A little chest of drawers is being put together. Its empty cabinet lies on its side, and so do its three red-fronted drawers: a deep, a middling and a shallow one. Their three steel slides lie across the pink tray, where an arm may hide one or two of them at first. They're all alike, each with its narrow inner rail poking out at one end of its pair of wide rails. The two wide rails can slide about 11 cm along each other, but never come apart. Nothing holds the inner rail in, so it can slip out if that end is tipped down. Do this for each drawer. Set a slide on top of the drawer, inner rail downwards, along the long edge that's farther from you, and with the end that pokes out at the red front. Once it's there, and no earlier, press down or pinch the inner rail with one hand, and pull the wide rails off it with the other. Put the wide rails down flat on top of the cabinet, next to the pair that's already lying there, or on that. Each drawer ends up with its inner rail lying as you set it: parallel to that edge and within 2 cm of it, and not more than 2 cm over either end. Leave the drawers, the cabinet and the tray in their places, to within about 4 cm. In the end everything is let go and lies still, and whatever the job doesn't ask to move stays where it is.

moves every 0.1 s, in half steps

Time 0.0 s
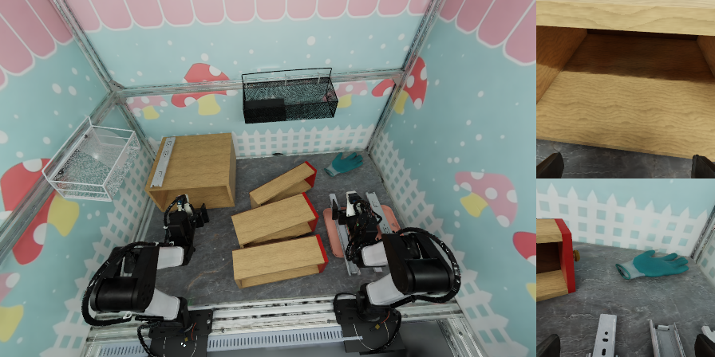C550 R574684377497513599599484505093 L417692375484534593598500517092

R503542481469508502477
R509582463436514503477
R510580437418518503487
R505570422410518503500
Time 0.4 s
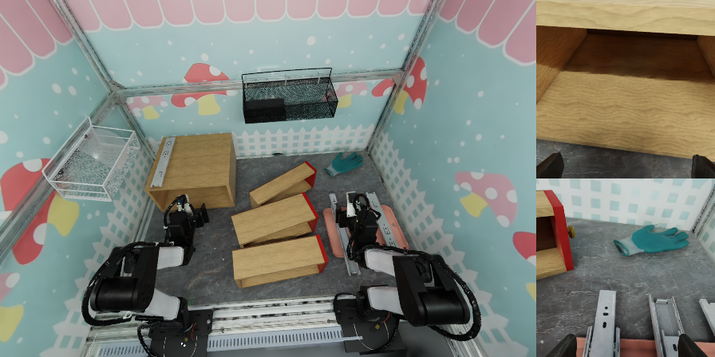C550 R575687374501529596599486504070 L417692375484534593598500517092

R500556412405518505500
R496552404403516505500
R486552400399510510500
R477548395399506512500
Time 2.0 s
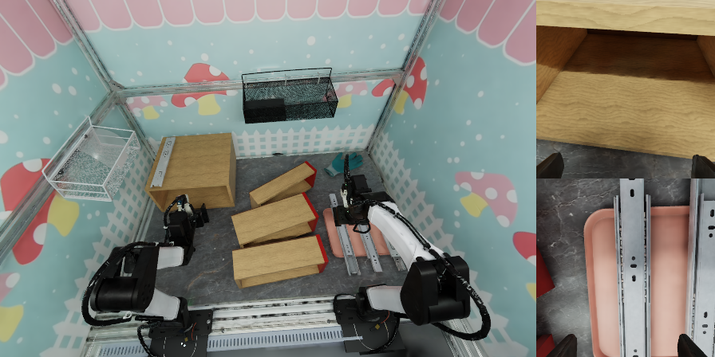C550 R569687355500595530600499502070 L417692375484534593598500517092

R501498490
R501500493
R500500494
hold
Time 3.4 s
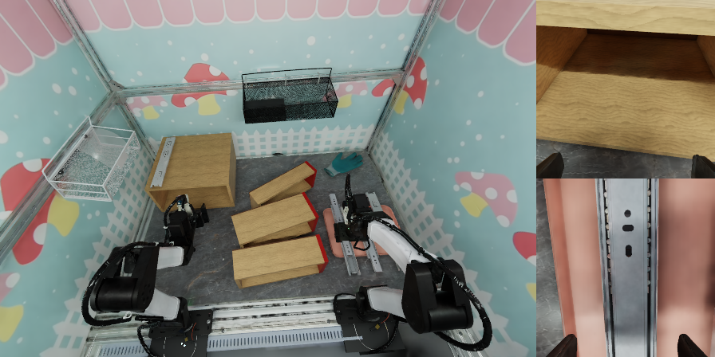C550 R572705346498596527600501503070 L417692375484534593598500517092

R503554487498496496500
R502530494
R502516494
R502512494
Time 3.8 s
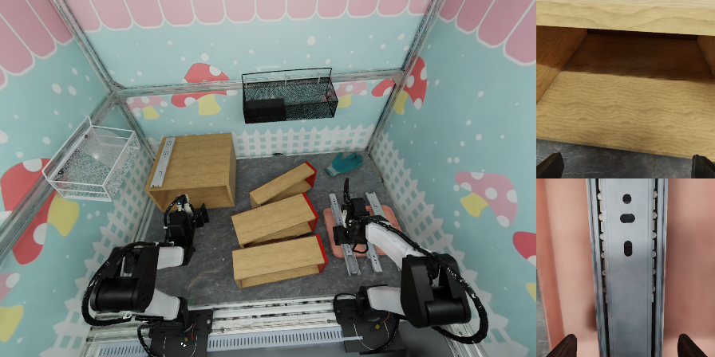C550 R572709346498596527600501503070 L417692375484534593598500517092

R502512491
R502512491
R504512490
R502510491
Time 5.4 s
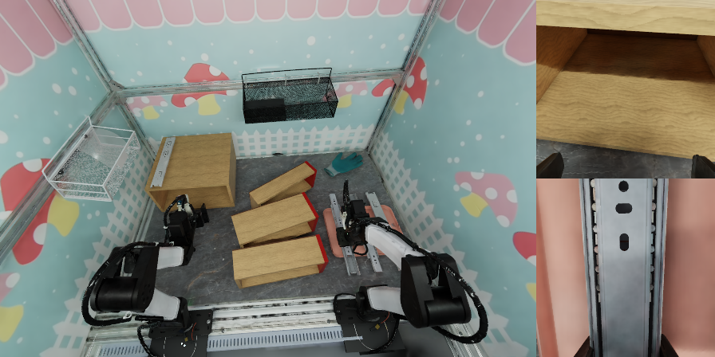C550 R572711345499596526600500504040 L417692375484534593598500517092

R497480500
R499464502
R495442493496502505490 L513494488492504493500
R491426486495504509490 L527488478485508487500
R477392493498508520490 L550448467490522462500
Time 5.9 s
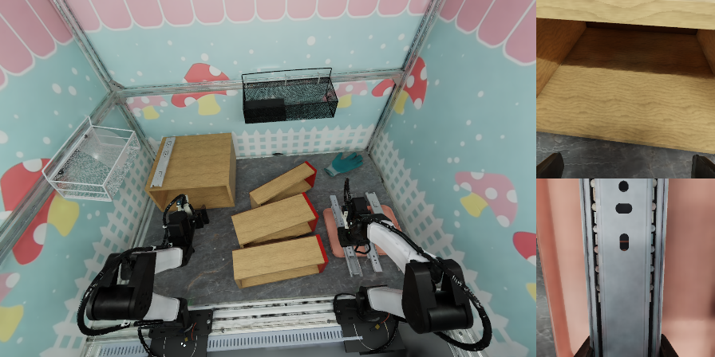C550 R572707342499598521600500504040 L417692374485537591599499517092

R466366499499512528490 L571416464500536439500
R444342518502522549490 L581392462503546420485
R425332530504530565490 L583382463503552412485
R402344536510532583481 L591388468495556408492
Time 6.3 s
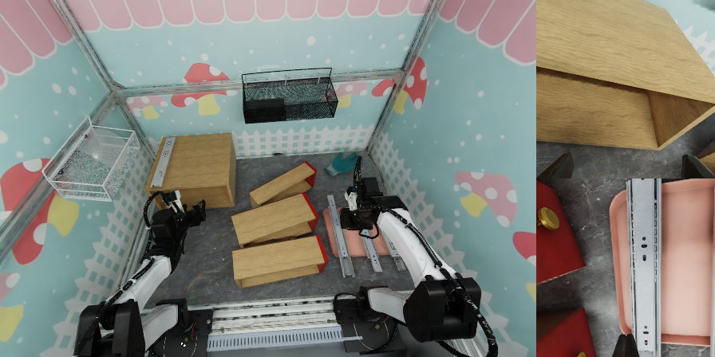C550 R564680349480593530597522496000 L427673368515531594593463497078

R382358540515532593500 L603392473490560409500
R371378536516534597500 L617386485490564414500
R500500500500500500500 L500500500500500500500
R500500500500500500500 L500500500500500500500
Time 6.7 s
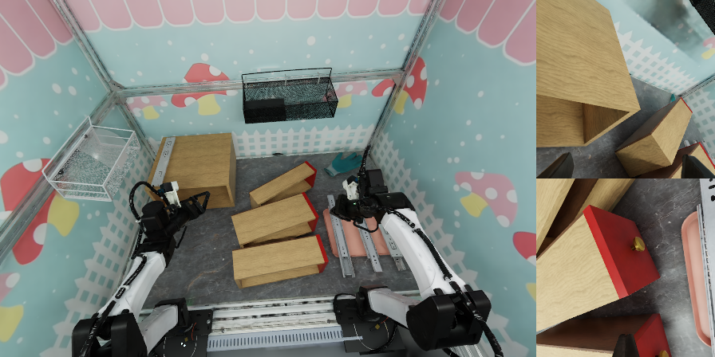C550 R554669353459582539587549489000 L436663367539525589576438483078

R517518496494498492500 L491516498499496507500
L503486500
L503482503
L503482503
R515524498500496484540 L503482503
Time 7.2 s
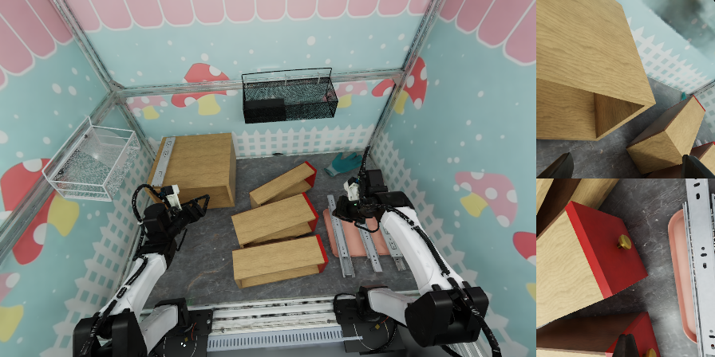C550 R555670352461584537588546488007 L435665367538527589578439485078

R532546496501490466540 L503482503
R552574492499486446540 L503482503
R566586491500484436520 L502482504
R566600491501482432512 L500484503
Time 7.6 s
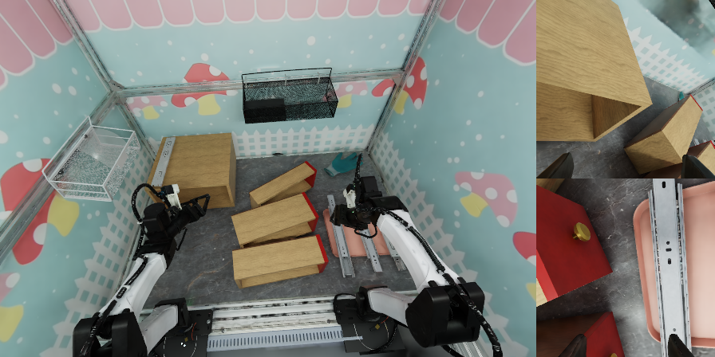C550 R562682349478592532596525492058 L436664367539526588577439484078

R566606491501482432500 L500490503
R548610497504484447500 L500494500
R533608505506490463500
R515590510506496481500
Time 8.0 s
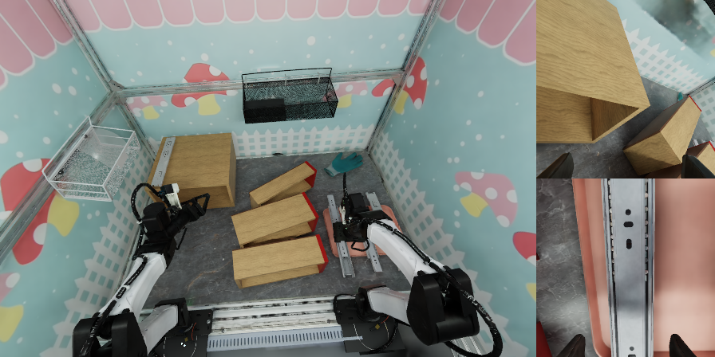C550 R568701344498597526600503499059 L436663367539525588577439484078

R501568514507498495500
R497544513506500500500
R499532504501500498500
R500520503
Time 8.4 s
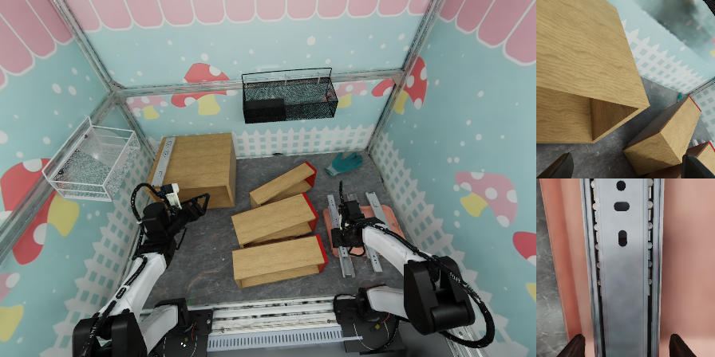C550 R568710343499597525600501499059 L436663367539525589577439483078

R499510502
R499504504
hold
hold
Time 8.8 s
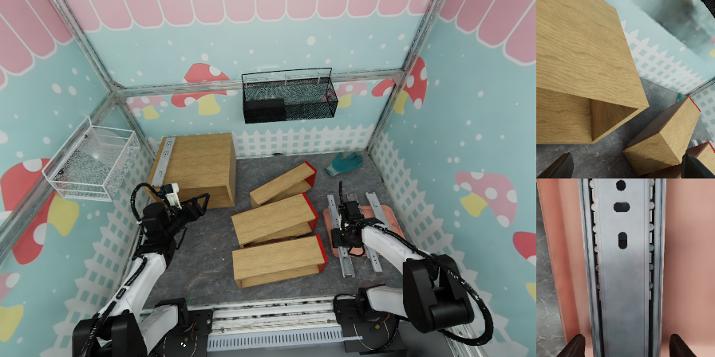C550 R568710343499597526600501499059 L436663367539525589577439483078

hold
hold
hold
hold
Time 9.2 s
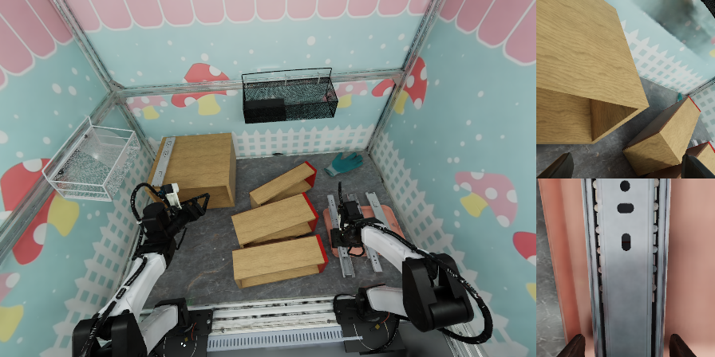C550 R568710344499597525600501500059 L436663367539525589577439483078

hold
hold
R501500498500500500460
R501500498500500500460
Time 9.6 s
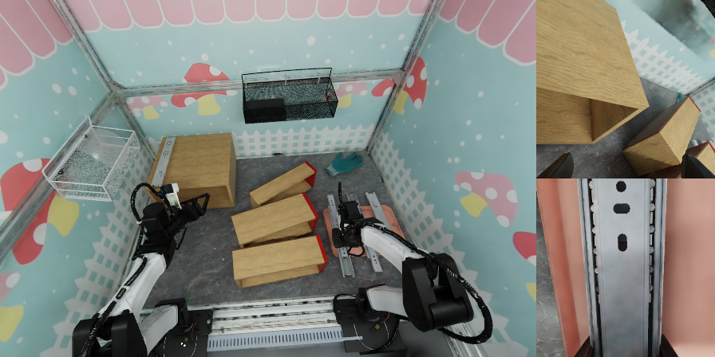C550 R568711344500597526600500500040 L436663367539525589577439483078

R500500497499500502461
R498500499499500502461
R498500499499500502461
R498498499
R498482499
R500464497
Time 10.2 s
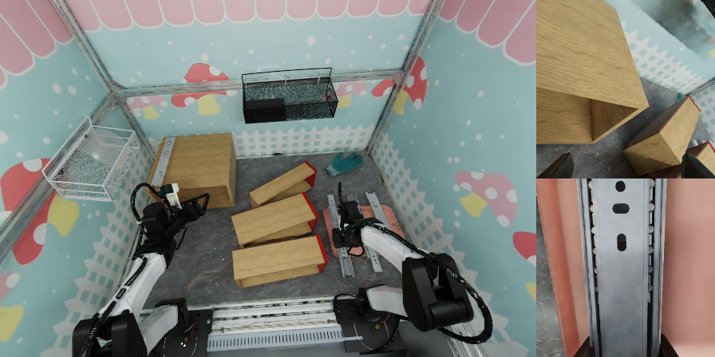C550 R568710343500597525600500500041 L436663367539525589577439483078

R496440489495502506490
R492416479492504512490
R473374495496510529490
R457342510500516543490
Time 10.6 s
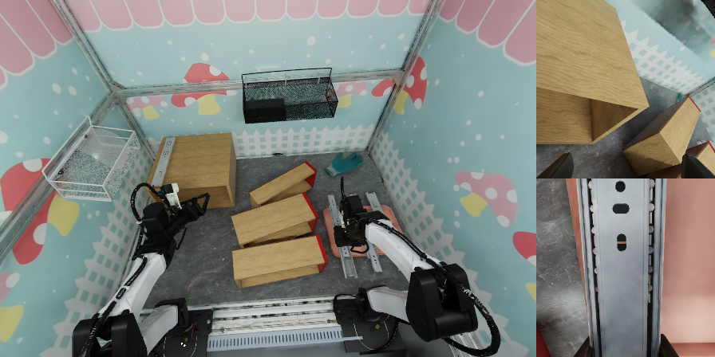C550 R566699341494598520600506498041 L436663367539525589577439483078

R433314537510526565490 L526480507501502493500
R411304553518532582490 L555460511502506489500
R386322557526536597490 L590438510499524467500
R368338563533538606490 L607432506494540449500
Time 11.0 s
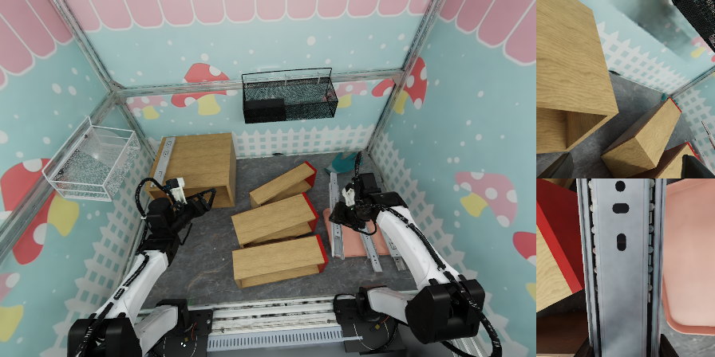C550 R555675350465588532589541483041 L445655368547519586571434476078

R362348560542542606490 L609444505480554438500
R361342564554546606490 L618454502471566432500
R360334550561546612490 L623462499464574434500
R364316546568548620490 L625468497461576439500
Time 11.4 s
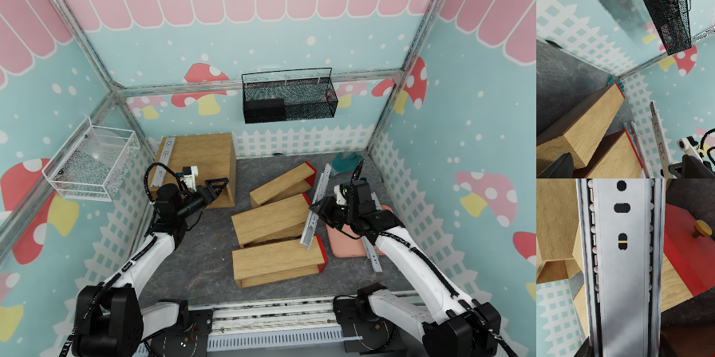C550 R534664352441560553558578476041 L461648372573510567539413469078

R375330537566550619490 L623486496454578446500
R384340532563552616490 L620502496447580454500
R394364518560548608490 L616516492444576464500
R400380508555546601490 L613522487443572474500
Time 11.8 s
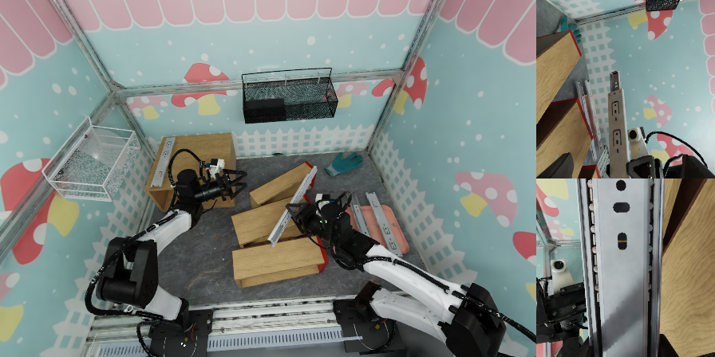C550 R512661351434529569525596484041 L480648375594503535509402483078

R405416502545534576490 L609532476455550479500
R409446495536524556490 L606544470466530484500
R448432502531516543490 L585544458475518492500
R490406515528514538490 L565540456483512498500
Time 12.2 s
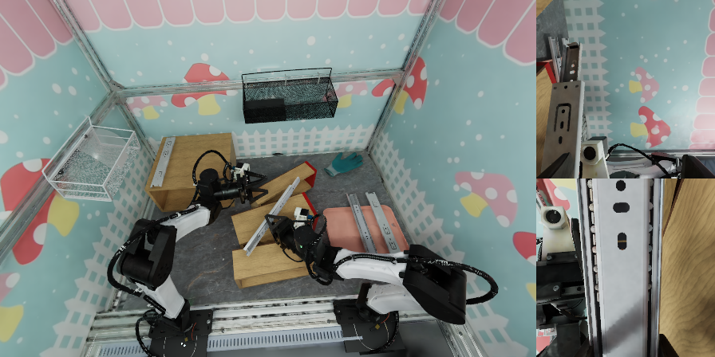C550 R496670347434519572515598488041 L496651370599499517500400495078

R513384522527514537490 L529534473487504502500
R514394520525512532490 L511532488489500504500
R511406515520510528490 L500528497490498502500
R509410514520508526490 L497528497490498502500
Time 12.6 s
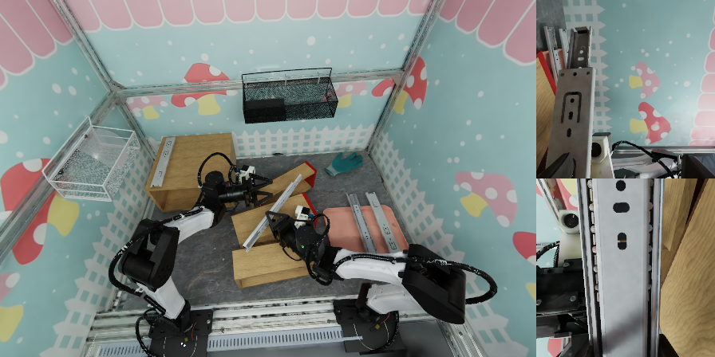C550 R497666349435513575510599491041 L500651367599499514499400496078

R509412514520508526490 L498528496490498502500
R506418511519506524490 L498528496490498502500
R503430508515504519490 L498524496490500502500
R499450504512502513490 L498514499
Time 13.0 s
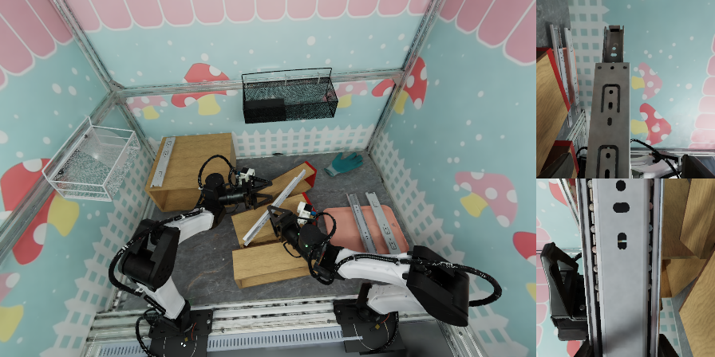C550 R498658350437503578501600497041 L500654367599500515500400500078

R499470502508500507490 L500508500
R497492500 L500506500
R498504499 L500506500
R498506499 L500506500
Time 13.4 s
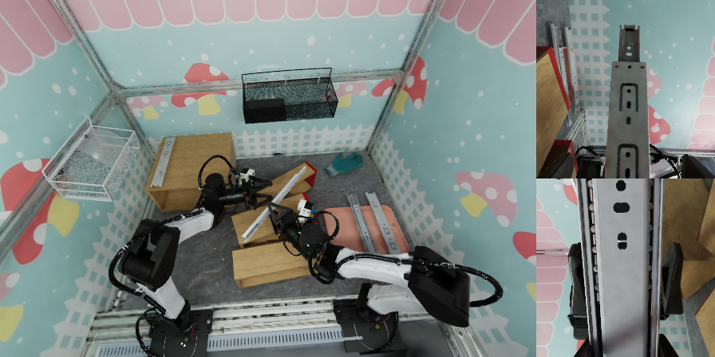C550 R498654350438499578498600500041 L500654367599500515500400500078

R498506499 L500506500
R498506499 L500506500
R498506499 L502504501
R498506499 L502504501
R498506499
R498506499
R500506500
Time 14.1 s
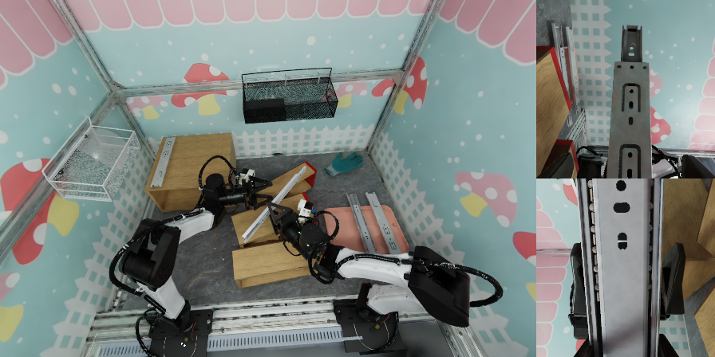C550 R498655350438499578498600500041 L500655367599500515500400501078

R500504500
hold
hold
hold
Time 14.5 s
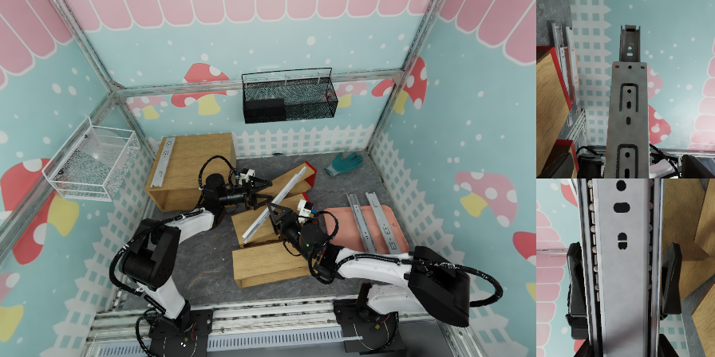C550 R498655350438500578499600500041 L500655367599500515500400501078

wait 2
L518494486503496500500
L537488473504492498500
L543494463503496500500
L541490459504504498500
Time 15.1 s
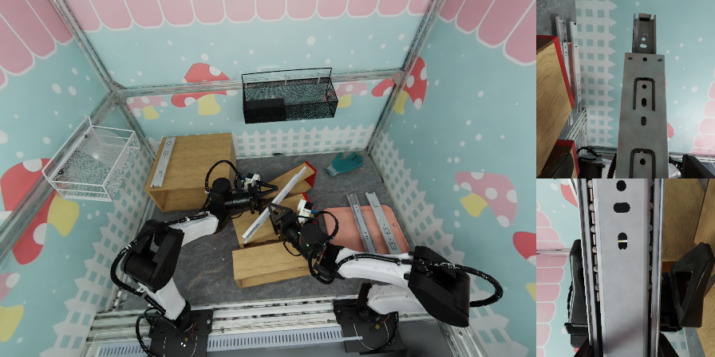C550 R498655350438500578499600500041 L506658363599502515502400504078

L520478475507502498500
L505476488508500497500
L498476493508498497500
L497476495508498497500
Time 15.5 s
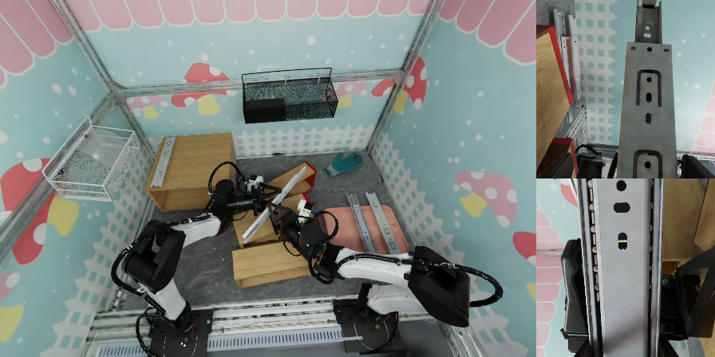C550 R498655350438500578499600500041 L508658362599502514502400504078

L497476492508498497500
L497474492508500497500
L498476493508500497500
L500480494507500498500
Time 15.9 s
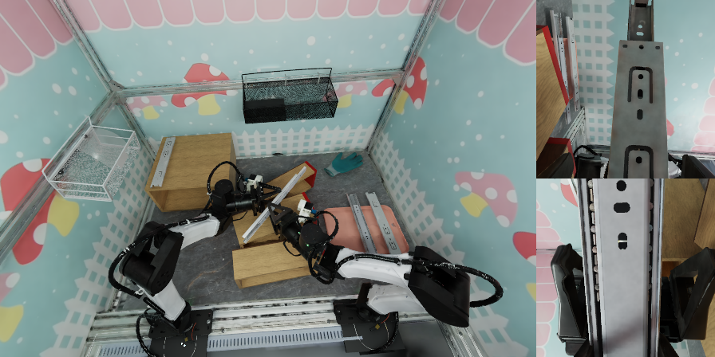C550 R498655350437500578499600500041 L507656361599501515501400502078

L500488497
L501494498
hold
hold
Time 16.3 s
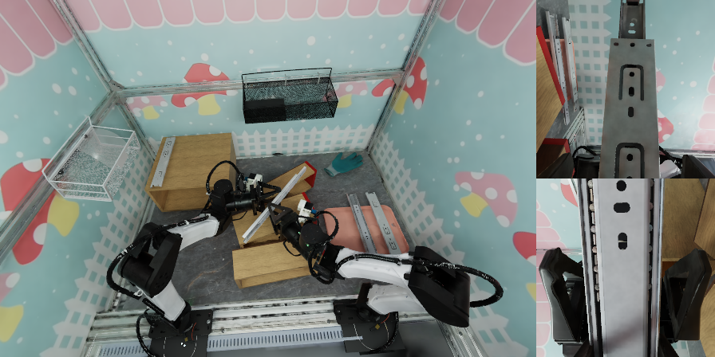C550 R498655350437500578499600500041 L507655361599501515501400501078

hold
hold
hold
L500500500500500500460
L499500502500500500460
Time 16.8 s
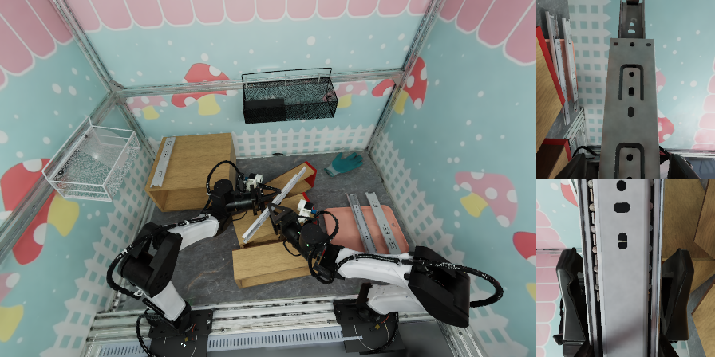C550 R498655350437500578499600499041 L507655361599501515501400500050

L500500500500500500460
L500502500500500500460
L500502500500500500460
L500502500500500500460
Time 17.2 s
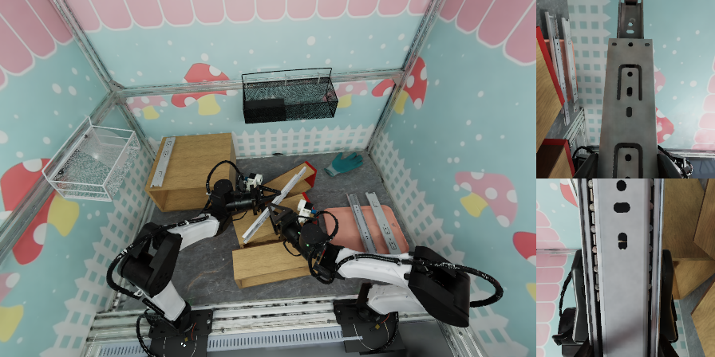C550 R498655350437500578499600499041 L507655361599501515501400500041

R500498500502500501521
R500498500500500500521
R515518489498502493519
R531552480493502478500
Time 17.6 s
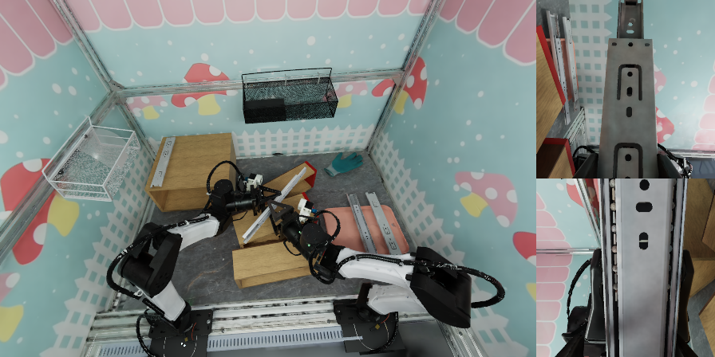C550 R499653350437498578498600501060 L508655360599501514501400501041

R550562461495496466500
R563572446496490456500 L497498503
R561560463505484443500 L492502515517500514490
R556560488511482430500 L489506522535502530490
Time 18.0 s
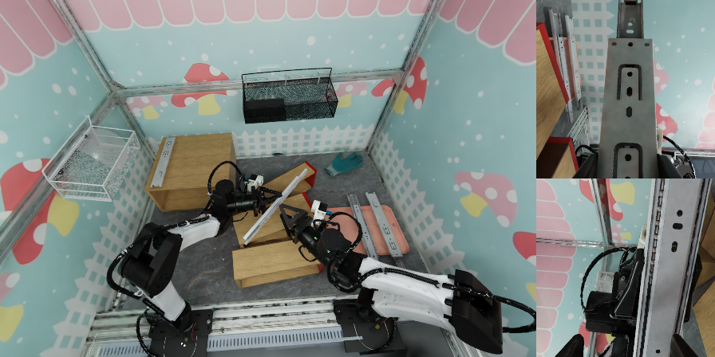C550 R509648344435496576505599510060 L508657360599505514505400499041

R549586541512482407460 L491518529546506548490
R540604572510478394460 L495520527554512560490
R542598595506476393460 L499520526560518568490
R542594595505472398479 L497528524560520574490
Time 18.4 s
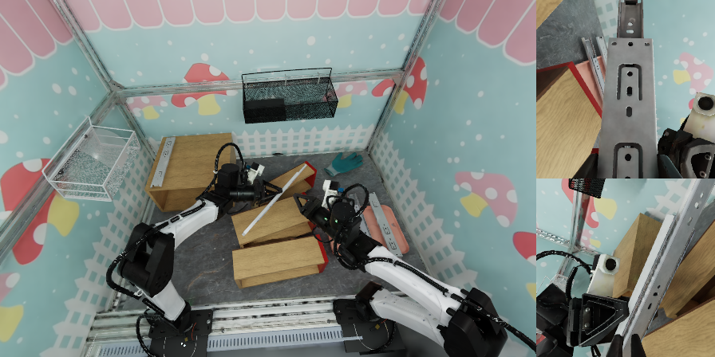C550 R521650361439513578545587521003 L507657368595527516530409471040

R544594589498470405494 L497540534562520575490
R546586588496468411500 L493554544559518575490
R548584587492466418500 L494556553559518575490
R550584589489464421500 L496546563562518572490
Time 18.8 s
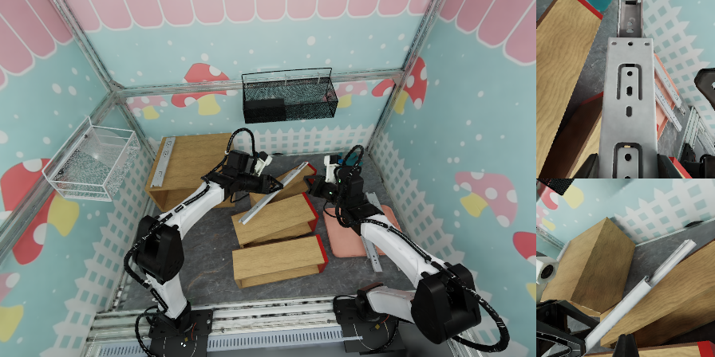C550 R532651381443532575573561530000 L507662377582553523555439443040

R551590587485462429500 L493532581567520569490
R547592586481462433500 L489524597570522566490
R541596587479462442500 L495520618572520558490
R537598588478462446500 L499520632573518553490
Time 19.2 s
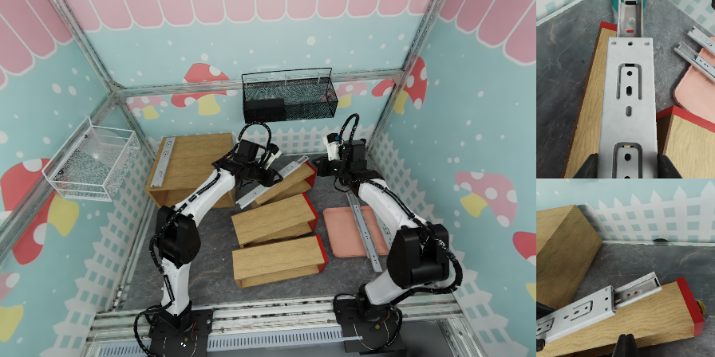C550 R541653403446546570584534542000 L507666394566565537562481423040

R517612590477466451500 L501552602552516540490
R499624592476470452500 L502582571532512533490
R464646559467474458500 L503580524510508516490
R445660532461480463500 L509562502499506504490
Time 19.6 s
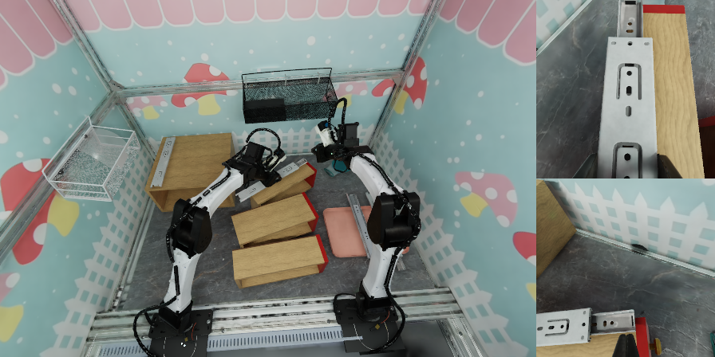C550 R542660423449557565584515553000 L506679403557571542558502419041

R441644501459486477500 L508528494497504497490
R447618491464490490500 L511502496498502496490
R473592482468496494500 L510502495
R490576481473500495500 L510502495
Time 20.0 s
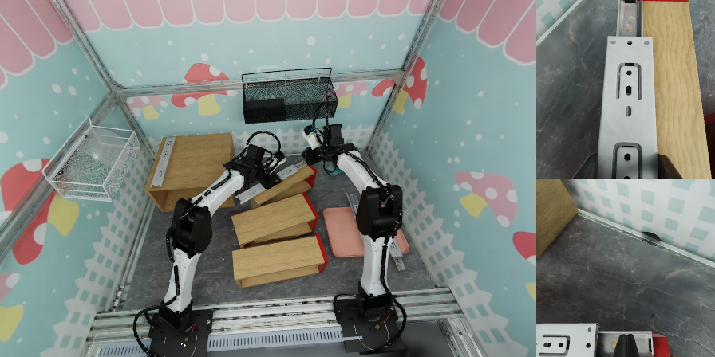C550 R534668425448563558581514557000 L506680403557571542558502418040

R496572478474500496500 L507502495
R499574477474502496500 L507502495
R499576477473502495500 L505502497
R499576477473500495500 L505502497
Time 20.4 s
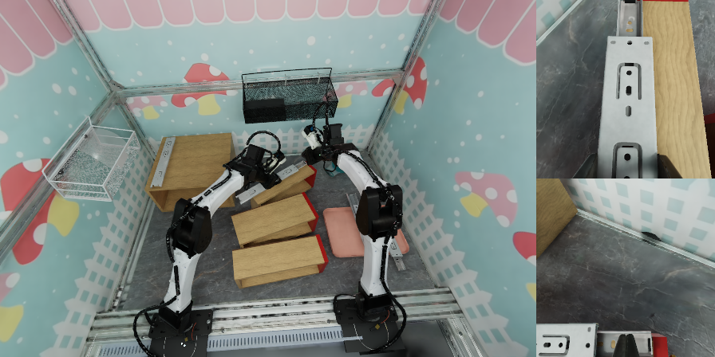C550 R534669425449564558581514557000 L506680403557571542558502418040

R502572480474502496500 L505502497
R500558482479502497500 L504502498
R499532486487500499500 L504502498
R498512490 L504502498
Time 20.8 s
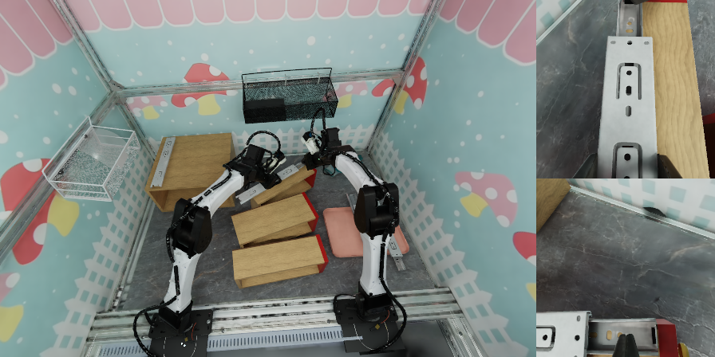C550 R535676423450570552582518555000 L506680403557571541558501418040

R497504495 L504502498
R497502497
hold
R497496500
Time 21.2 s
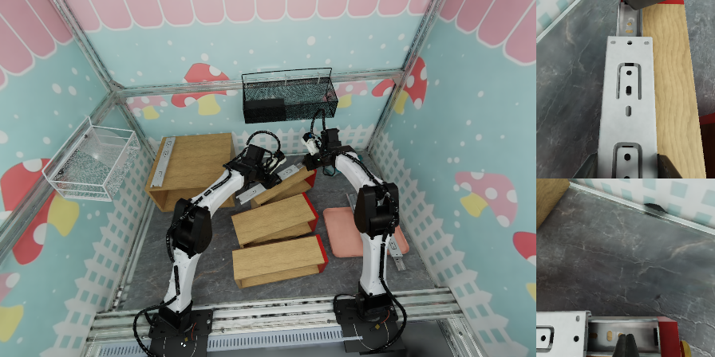C550 R535677422450570551582518555000 L506680402558571541558500418040

R497496500
R497496500
R497496500
R497496500
R497496500
R497496500
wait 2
R496504502
R492512503 L503504500
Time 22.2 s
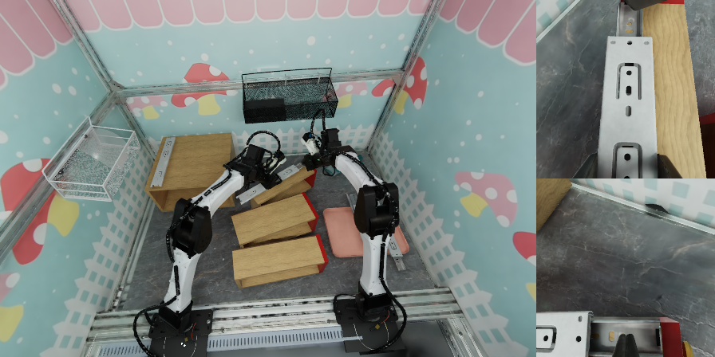C550 R535677422450570551581519555000 L506680402558571541558500418040

R493520502 L503508500
R496526499 L503512500
R500528497 L501510498
R504524498 L500510497
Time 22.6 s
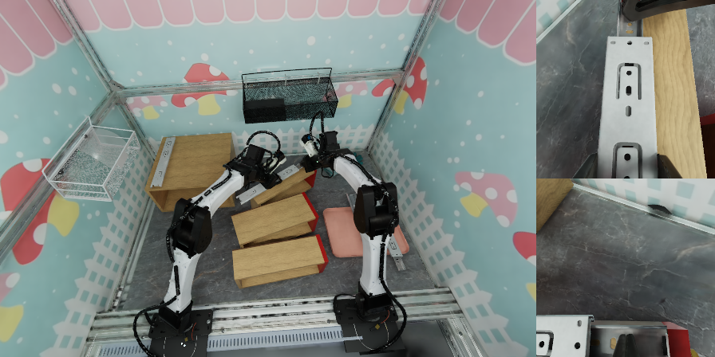C550 R533679422448568552581519556000 L506680402558571541558500418040

R507526492 L501510496
R508524491495502496500 L501510496
R509524489493504496500 L501510496
R509526487491504495500 L501510496
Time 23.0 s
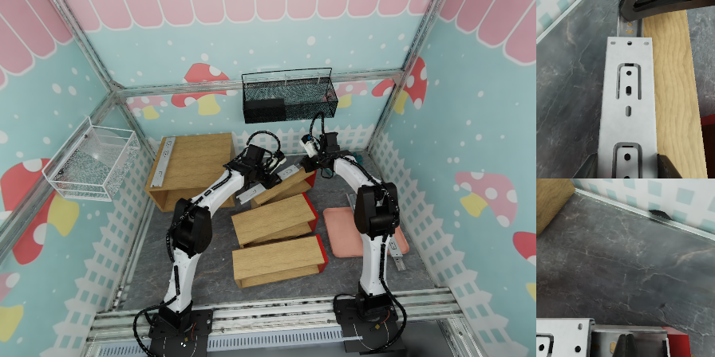C550 R533679423448567553580518557000 L506680403558570541558500418040

R510526485491504495500 L488498489503504497490
R512526484491504495500 L476484485507506495490
R512526484491504495500 L455484469505508497490
R512526484490504494500 L439486452501508498490
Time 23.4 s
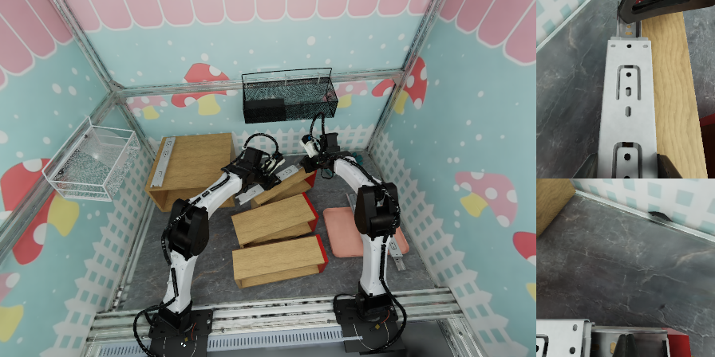C550 R533679423447566554580518557000 L505680401560567543557502418041

R512526484490504494500 L416488435500508500490
R512526484490504494500 L404490424500508503490
R512526484490504494500 L398490416499508504490
R510524485490504494500 L397492415499510504490
